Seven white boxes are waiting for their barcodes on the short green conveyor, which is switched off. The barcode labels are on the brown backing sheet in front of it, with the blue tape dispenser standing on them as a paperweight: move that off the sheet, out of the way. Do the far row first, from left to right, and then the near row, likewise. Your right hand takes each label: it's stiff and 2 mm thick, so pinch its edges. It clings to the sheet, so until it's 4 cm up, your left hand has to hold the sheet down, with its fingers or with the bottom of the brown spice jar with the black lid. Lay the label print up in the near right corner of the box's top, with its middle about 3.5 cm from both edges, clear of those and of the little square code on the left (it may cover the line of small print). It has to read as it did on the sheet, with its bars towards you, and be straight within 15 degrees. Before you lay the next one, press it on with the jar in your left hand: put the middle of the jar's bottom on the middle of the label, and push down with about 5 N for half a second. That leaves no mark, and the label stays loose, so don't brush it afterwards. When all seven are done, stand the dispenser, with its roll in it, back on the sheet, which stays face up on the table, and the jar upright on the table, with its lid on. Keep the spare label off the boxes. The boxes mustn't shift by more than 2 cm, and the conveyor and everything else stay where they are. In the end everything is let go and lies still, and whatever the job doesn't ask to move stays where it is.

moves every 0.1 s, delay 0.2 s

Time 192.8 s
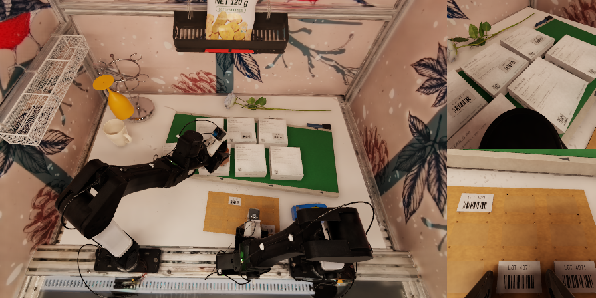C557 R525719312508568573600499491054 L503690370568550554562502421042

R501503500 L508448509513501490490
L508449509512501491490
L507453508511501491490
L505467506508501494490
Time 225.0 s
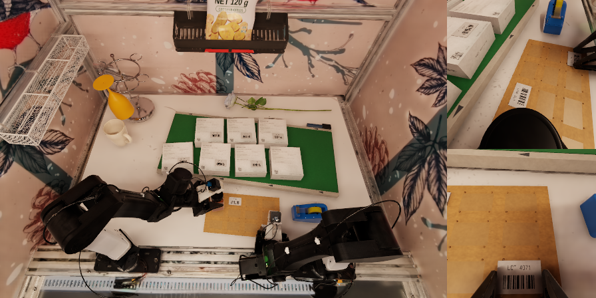C557 R540720310507567574600500491044 L500707330583553518521501402042

R502500501499501499493 L499502500
R502500500499501499493
R502493504 L498502500
R502485509 L498502501
R503471508 L497502501
R504457507 L497502502
R502460506504498498490 L497502502
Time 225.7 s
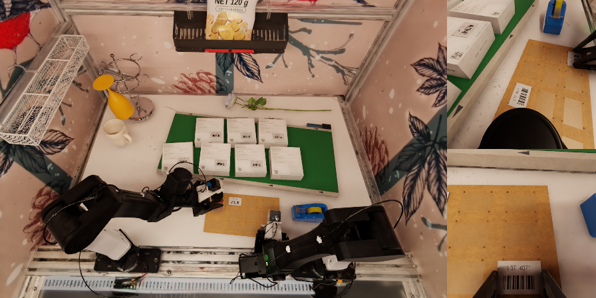C557 R541718311507570571599500490044 L500707330583553517520500402042

R504457507505499497490 L497502503
R509454508505499495490 L497502503
R508452508505500496490 L497502503
R508451509505500498490 L498502503
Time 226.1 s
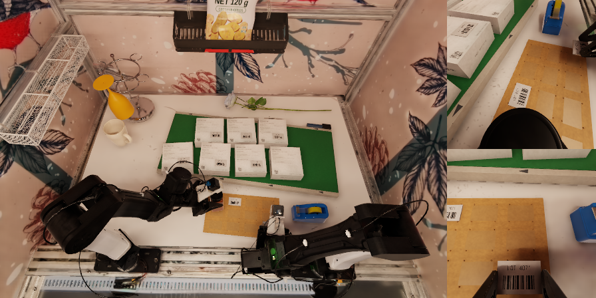C557 R541708311506571570600500491044 L499707330583553516520499402042

R511455510505500496490 L498502503
R511467510506500496490 L503488509505499497490
R508476509506500497490 L508478513508499494490
R506484508506500497490 L511470516510499492490
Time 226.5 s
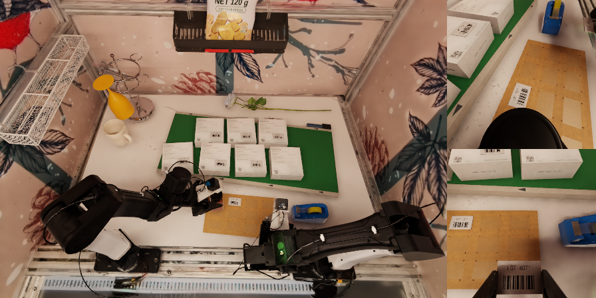C557 R541698311506572570600501491044 L499707330583553516520499402042

R503486508506500499490 L510464515510499493490
R501486508505500500490 L510458515510500493490
R499486508505500501490 L511453516511500492490
R498487508505500502490 L513450518513499490490
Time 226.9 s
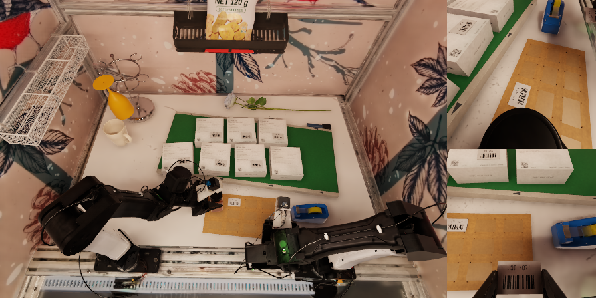C557 R543697311508571570600497491044 L498707329582556514520496402042

R498489506505499502490 L514450520514499489490
R499493505504499501490 L514452520514499489490
R500496503 L515452521515500489490
R499498501 L516450521515500488490
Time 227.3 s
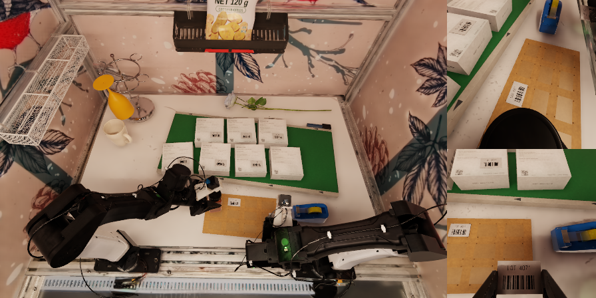C557 R543694313507569572600498491044 L498704329581557513520495402042

L516449522516499488490
L516450521516499488490
L516452521516500488490
L516455521516500488490
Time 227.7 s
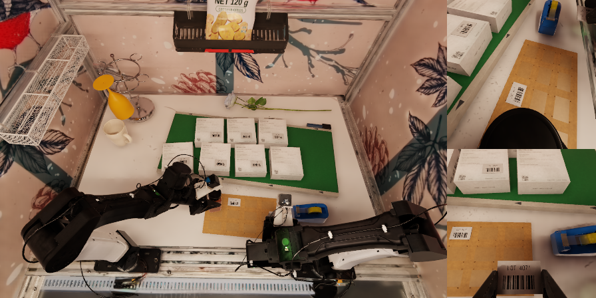C557 R543693313507568573600498492044 L498702329581558513520495402042

L516457522516499488490
L516457522516499487490
L517456522517499487490
L517456522517500487490
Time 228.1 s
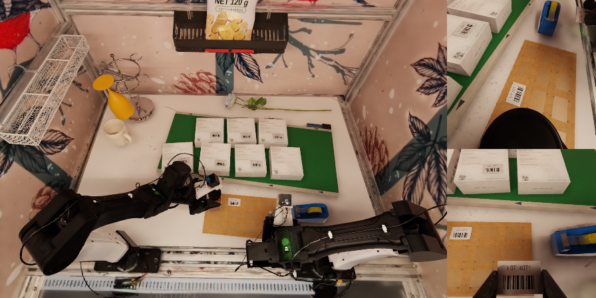C557 R543693313507568573600498492044 L497701328580558513520494402042

L516458521516500487490
L513465518514500489490
L509475513511500492490
L506484509508500494490
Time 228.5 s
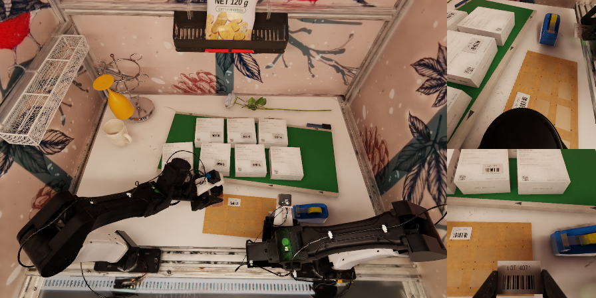C557 R543693313507568573600498492044 L500695332584552517520500402042

L505488507506500495490
L504491505505500496490
L502495503503500498490
L501498501
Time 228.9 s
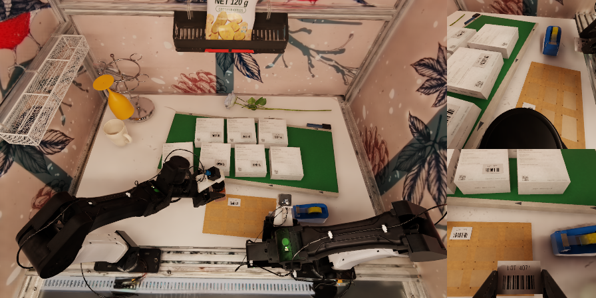C557 R543693313507568573600498492044 L502691334586547520520504402042

hold
L500502500
L499502500
hold
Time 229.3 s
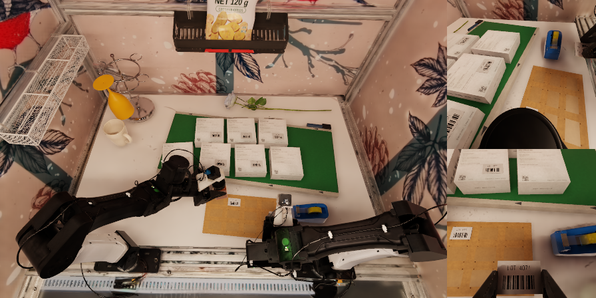C557 R543693313507568573600499492044 L502690334586546520520506402042

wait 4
L500502499
hold
hold
R506501512 L498493501499498501490
R511501524 L496484502499495501490
R517501535 L497473506499492501490
R518503538500495497490 L499466508498490500490
R515504538500492495490 L500467510496489501490
R511505539500490495490 L508480511494489502490
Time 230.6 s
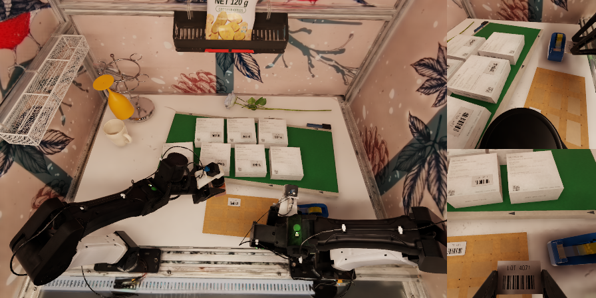C557 R549693323510569572599503484044 L501683337585546526526508404042

R507504540500488496490 L516491514493488503490
R505504541500488497490 L522499517493487503490
R503502542501487498490 L526505521493487503490
R502501543502487499490 L526505523495486502490
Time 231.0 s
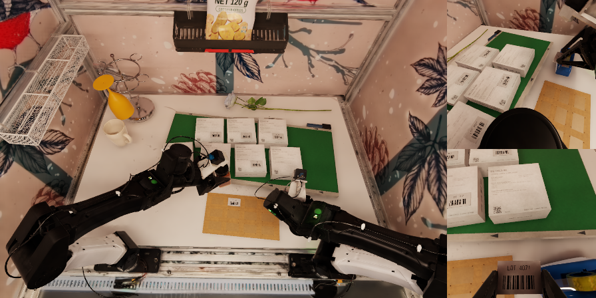C557 R558694335513570571599499483044 L506676341582547532534506406042

R502501544502487499490 L527502524496486501490
R502501545502488500490 L529499524497487500490
R502500546503488501490 L530497525498487499490
R501495548505488502490 L530497524498487499490
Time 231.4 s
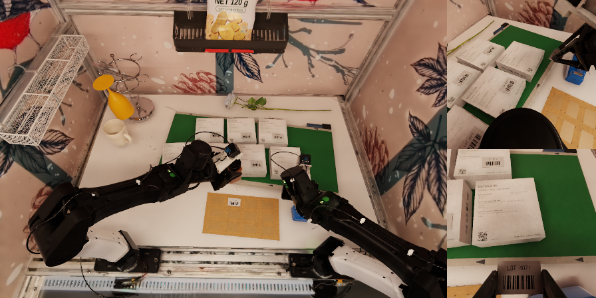C557 R564696347512571569599497486044 L515678347576552538543503410042

R494489538507489503490 L520498517499490499490
R491489533508490503490 L519499516499490499490
R491493527508492503490 L518499516498490499490
R494499524507494503490 L521500517498491499490
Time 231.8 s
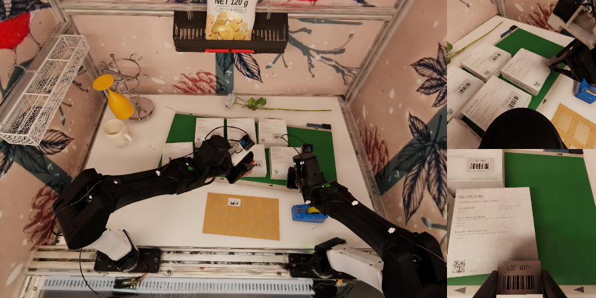C557 R567698356509573568599497490044 L523677352573553544550503414042

R497499522506495502490 L519502514498492500490
R496496519507496502490 L512504509498493501490
R495499515506496502490 L510504507498494501490
R495500512506496502490 L509504506498495501490
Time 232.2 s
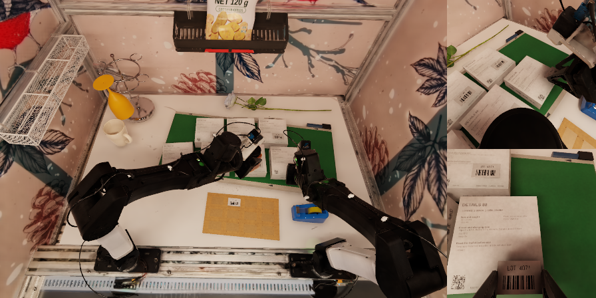C557 R567700360507573568600497493044 L529676357570552548556502417042

R496503510505497502490 L509504506498495500490
R496506508505497502490 L509504505498495500490
R497509506504497501490 L508505504498496500490
R497509505504498501490 L509504504498496501490
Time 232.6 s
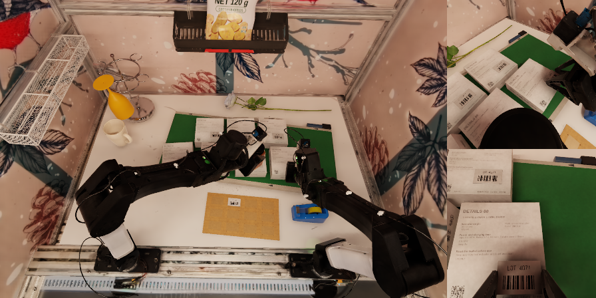C557 R567701362505571570600499494044 L532676359569553550558502419042

R497505505504498501490 L507504504499496501490
R497502505504498501490 L505504502499497500490
R497500504504498501490 L503505501
R498500504503498501490 L502505500
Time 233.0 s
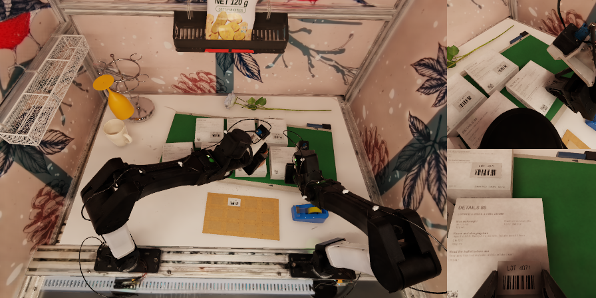C557 R567703363505571570600499494044 L533676360568553551560502420042

R498501503503498501490 L502505500
R498501502503498501490 L502505500
R498501502502498501490 L502505500
R498499502 L502502500
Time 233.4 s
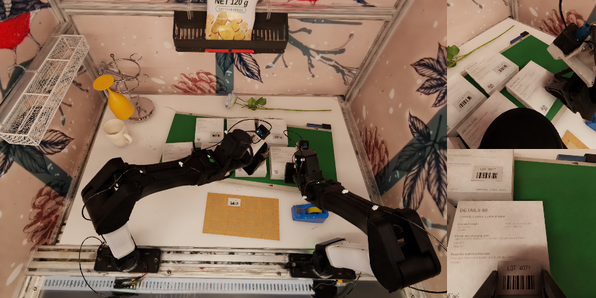C557 R566704363504570571600499495044 L533677360567554551560501420042

R499499503
R499499501 L501498501
L501498501
L501498501
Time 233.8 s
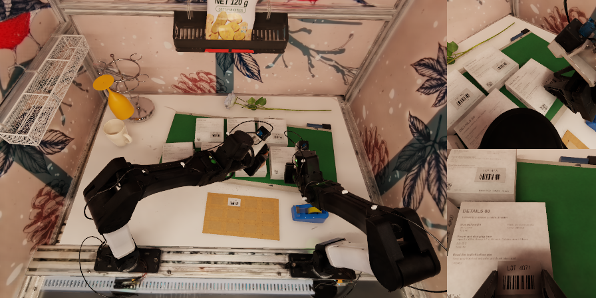C557 R566703364503569572600500496044 L534678360566554552561501421042

L501498501
L501498501
L501498501
hold
hold
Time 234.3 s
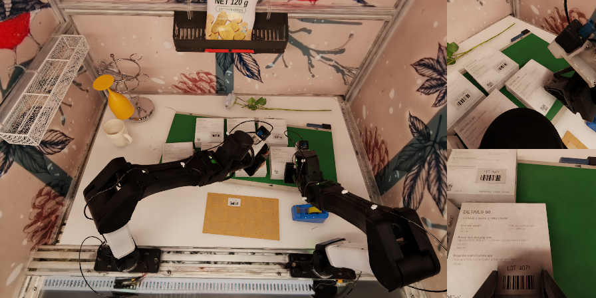C557 R566703364503569572600500496044 L534678360566554552561501421042

R500500499500500500514
R500500499500500500510
R500501499500500500507
hold
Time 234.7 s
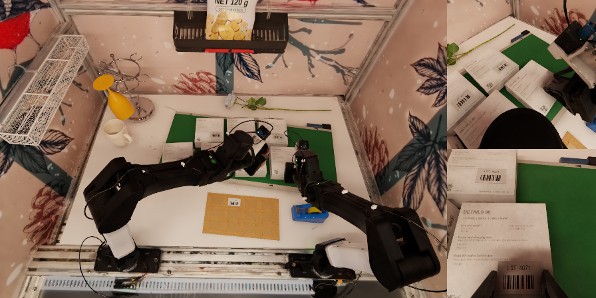C557 R566703364503569572600500496055 L534678360567554552561501421042

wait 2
R499491505503500500500
R498484509506501501500
R498477513508501502500
R498470516511501502500
R502467515509497501500
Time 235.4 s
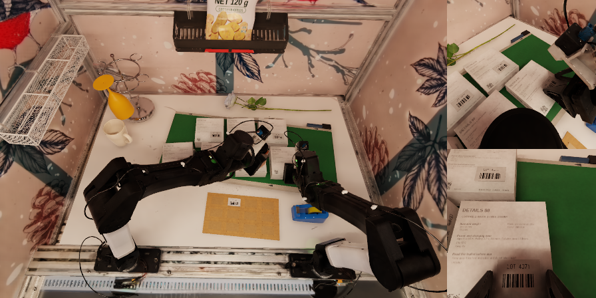C557 R566703363503569572600500496054 L534677360567554552561501421042

R505465513506492500500
R512464508502485497505
R515467502498479495505
R518476497494474493506
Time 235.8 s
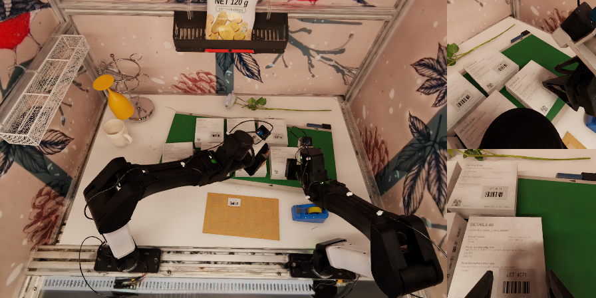C557 R569695367500564577600501499056 L534677360567554552561501421042

R517485493492470493500
R517495489491468493506
R517500487491466493500
R514503485490465494506 L513501501500501500490
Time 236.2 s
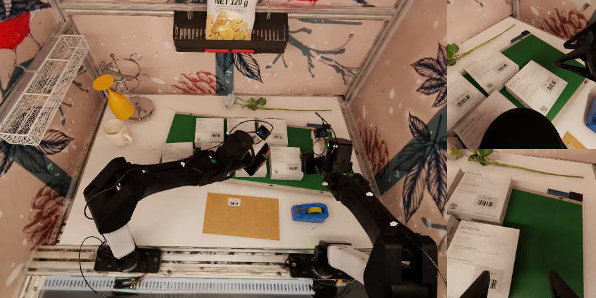C557 R580688367491568573598495517063 L534677360567554552561501421042

R513503484491465494500 L526502502500503500490
R505501481493467496505 L538504503500505500490
R500500478494470497500 L542507500499506501490
R496501477494472498500 L543508499499506502490
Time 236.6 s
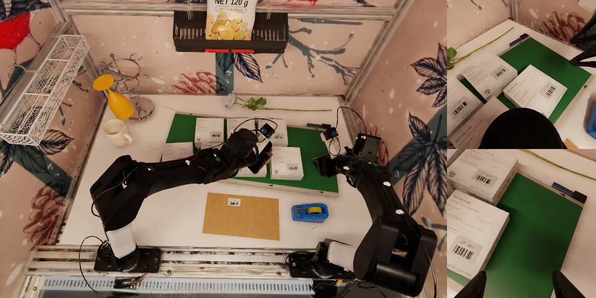C557 R589689363479575563590490542069 L541677362568552551560501420042

R494500478494475498505 L542508498499507502490
R493500478494476499500 L542509497499507503490
R492500478494477499500 L541511497499508503490
R492500474493476499500 L538517496498508504490
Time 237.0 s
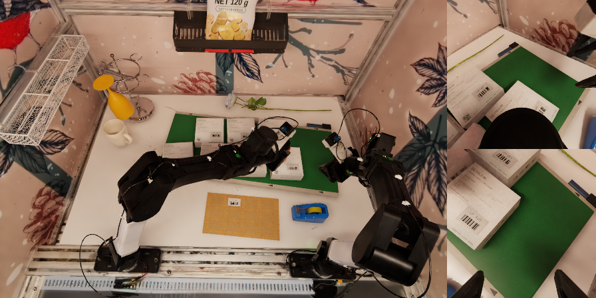C557 R590689358470579553578488562075 L556677364572550548556500417042

R491500470492474498500 L534522496498508504490
R489500465491473498507 L521530494498506504490
R487500461491472498507 L511535493498504504490
R485501456490472497507 L503532493498503504490
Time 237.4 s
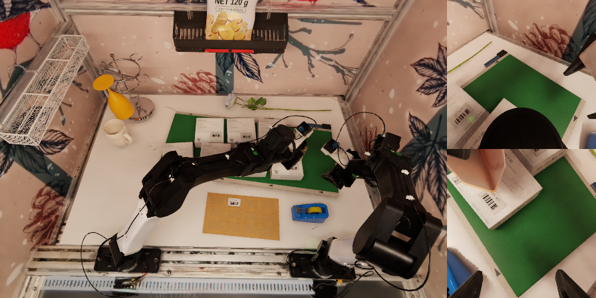C557 R590690351464584541562488578078 L568681366574550544551500414042

R485502454489472496500 L502527494499503502490
R486502453489472496506 L500522494
R487500455489472496500 L499520494
R489497465492480497500 L499518494500502502490
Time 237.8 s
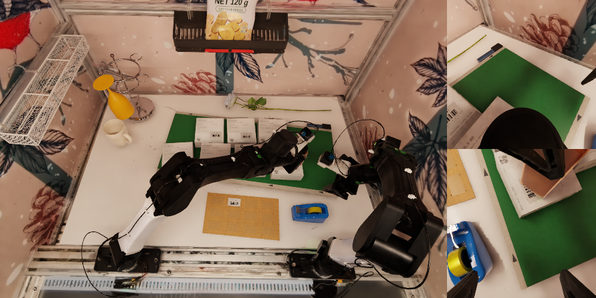C557 R587691341461588526539491592086 L570687365574552543550500414042

R490496467492480497500 L498517494500502503490
R491496469492480497500 L498518494499502503490
R490496472492483498500 L498519494499502503490
R491497474492486499506 L498520493499502503490
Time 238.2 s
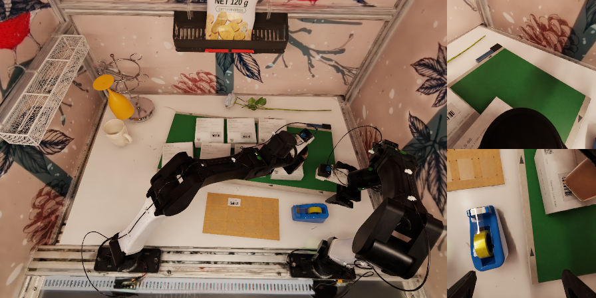C557 R587692333462591514520493598088 L570687365575551543550500413042

R492497475493490500506 L497520493499502503490
R492498476493492501500 L497519493499502504490
R491499476493493502500 L498518493499502504490
R490500475493494502500 L498517494499502503490
